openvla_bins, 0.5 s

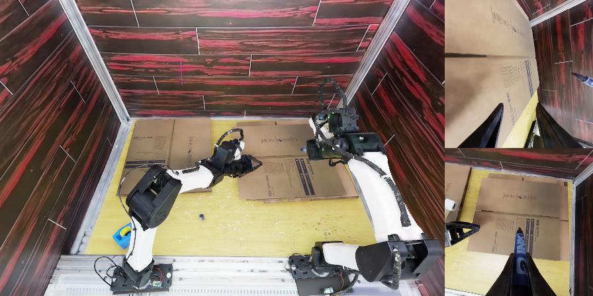R 309 7 758, -7 6 100, 99 -12 8, 18. L 135 74 895, 84 1 55, 51 -39 -77, 51. Camera 874, -1 -61 -79

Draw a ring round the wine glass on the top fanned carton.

110 116 183 118 125 125 0 128 137 139 86 128 100 138
